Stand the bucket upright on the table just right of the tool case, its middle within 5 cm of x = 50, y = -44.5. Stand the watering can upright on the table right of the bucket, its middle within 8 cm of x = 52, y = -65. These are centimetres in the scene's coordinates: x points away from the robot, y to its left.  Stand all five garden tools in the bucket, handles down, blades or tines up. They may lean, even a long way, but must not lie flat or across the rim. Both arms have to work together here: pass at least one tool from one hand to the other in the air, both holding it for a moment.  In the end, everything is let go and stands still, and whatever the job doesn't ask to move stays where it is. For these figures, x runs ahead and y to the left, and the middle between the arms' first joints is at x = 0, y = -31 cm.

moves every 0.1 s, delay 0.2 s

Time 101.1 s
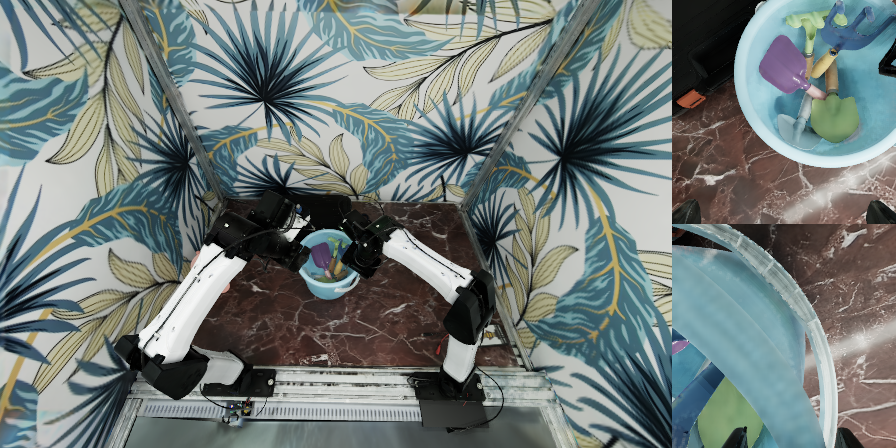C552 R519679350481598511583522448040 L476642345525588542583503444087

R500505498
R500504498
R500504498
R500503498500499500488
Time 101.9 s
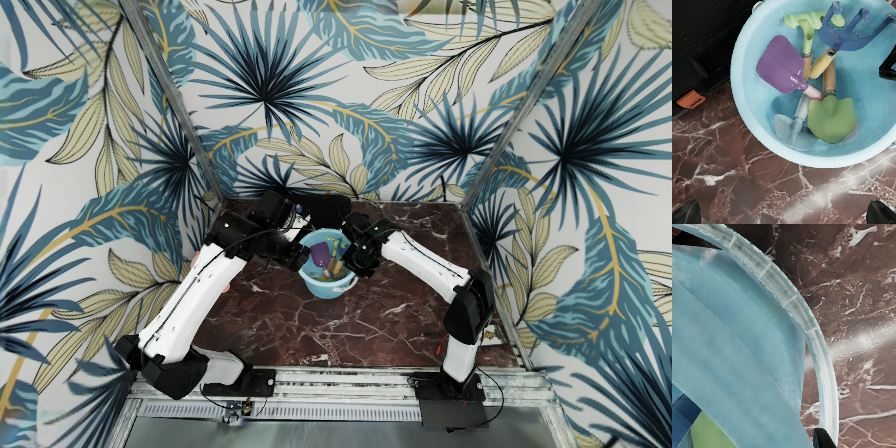C552 R519681350481598510583522449023 L476642345525587542583503444087

R500498500
R500498500501500500491
R500498500501500500491
R500498500501500500495
R500498500
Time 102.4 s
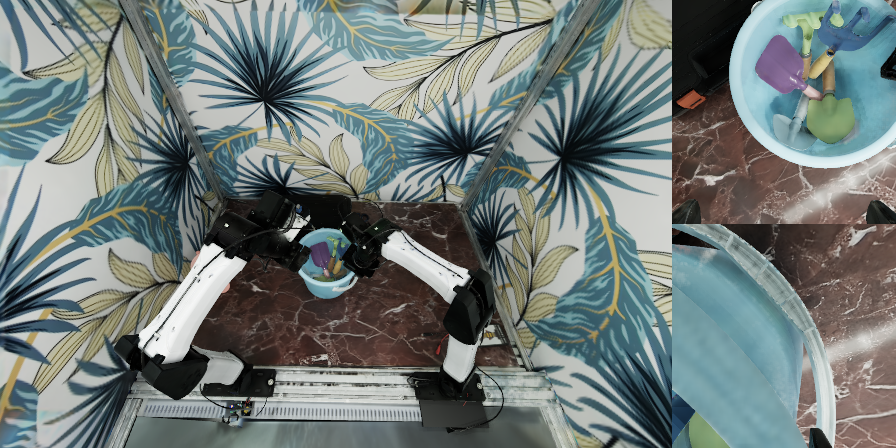C552 R518681350481598510583522449016 L476642345525587542583503444087

hold
R501498500
R501498500501500500485
R500498500501500500484
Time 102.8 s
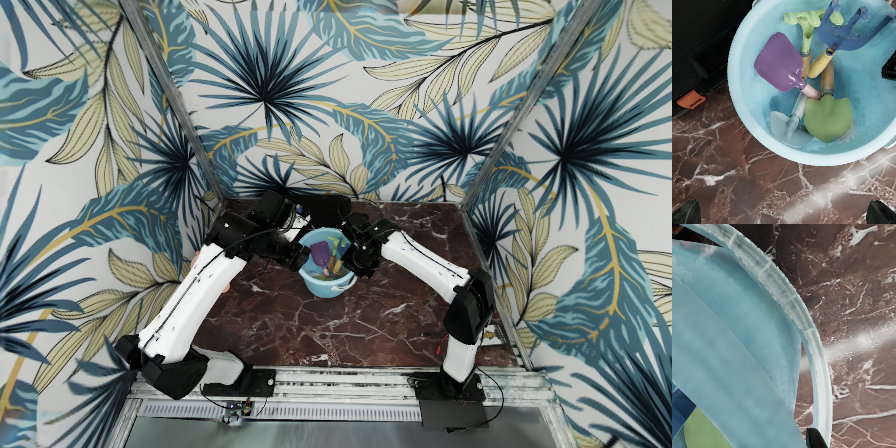C552 R518681350481598510583522449016 L476642345525587542583503444087

R501498500501500500486
R501498500500500500486
R501498501500500500486
R501492501 L491505502498495500471
R501485500 L481510504497490501471
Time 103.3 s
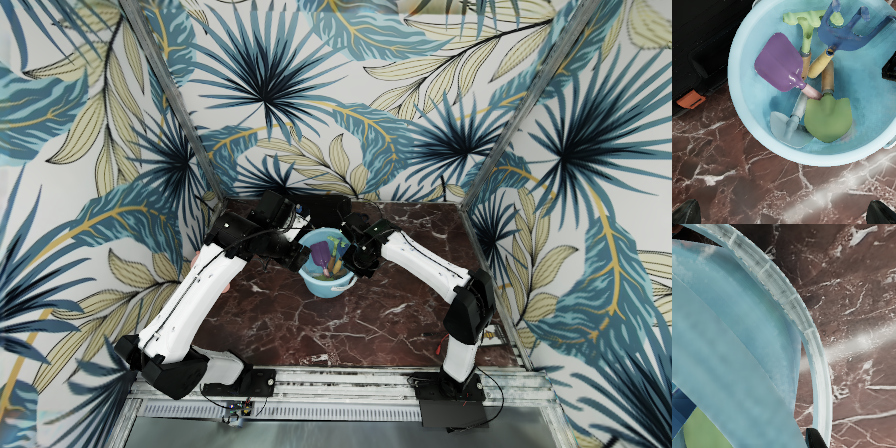C552 R518681349481598511583522449015 L476642345525587542583503444081

R506477500500502500490 L469518505494484502484
R510470502 L462521505493480502500
R505473505502502503490 L472514503495485502500
R511471507504504505490 L472514502495484502500
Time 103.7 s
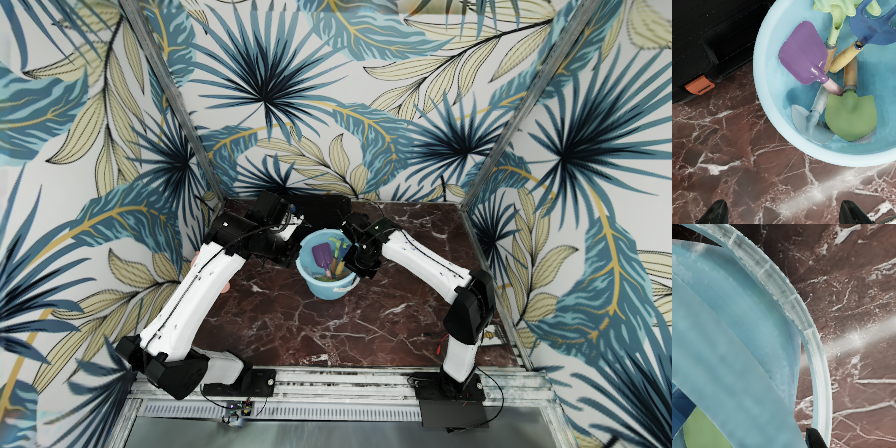C552 R521679347485599507584517448015 L468647347518590540589503455059

R518470509505507506490 L469516501494482502500
R517470509506506506490 L471517500494483502500
R524470507506508506490 L469518500494482502500
R530474504505509505490 L469518500494482502500
